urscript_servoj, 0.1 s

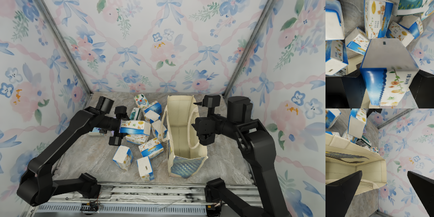R joints 18 56 89 -62 -19 -79, 221 -178 411, 69 56 -47, 57 0 82, 86. L joints -23 72 72 -57 23 -110, 253 124 240, 30 -55 -78, 92 -6 39, 51. Camera -126 -51 867, 63 1 -77, 3 -100 1
servoj([0.3131, 0.9833, 1.5455, -1.0784, -0.3285, -1.3789]) # right
rq_move(0) # right
servoj([-0.4076, 1.2559, 1.2506, -0.9999, 0.4023, -1.9142]) # left
rq_move(104) # left

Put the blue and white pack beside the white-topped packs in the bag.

servoj([0.3209, 0.9864, 1.5618, -1.0926, -0.3356, -1.4146]) # right
servoj([-0.4148, 1.2455, 1.2432, -0.9799, 0.4060, -1.9275]) # left
rq_move(225) # left
